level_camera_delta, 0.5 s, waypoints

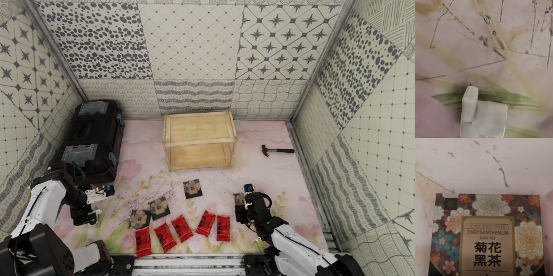R 181 869 319, -11 79 61, 99 1 17, 75. L -428 788 278, 6 100 4, 44 1 -90, 92. Camera 882, 1 78 63, 100 -2 0

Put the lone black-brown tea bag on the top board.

R501460497497501498493 L587504512514464478501
